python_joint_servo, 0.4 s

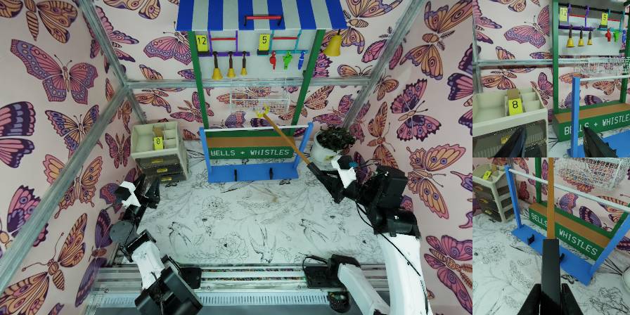R joints -9 46 59 -41 -44 -25, 252 -228 347, 74 58 -34, 64 -77 8, 17. L joints 46 49 15 65 59 -26, 257 364 328, 92 -27 27, -28 -96 -1, 50. Camera -115 62 903, 63 0 -78, -1 -100 -1
right.servo_j([-0.157, 0.810, 1.038, -0.713, -0.768, -0.432])
right.gripper.move(0.017)
left.servo_j([0.798, 0.858, 0.255, 1.133, 1.024, -0.453])
left.gripper.move(0.050)

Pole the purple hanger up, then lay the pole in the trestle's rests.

right.servo_j([-0.087, 1.027, 1.057, -0.806, -0.899, -0.742])
right.gripper.move(0.000)
